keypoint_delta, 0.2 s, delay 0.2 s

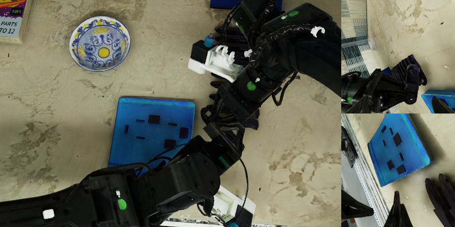R 50 771 239, -55 76 -33, 50 62 60, 7. L 51 726 179, 56 59 58, -51 80 -32, 87. Camera 860, -4 95 31, 100 4 0

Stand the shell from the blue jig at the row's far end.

R485489496539531511530516508 L450496519463523470457539526
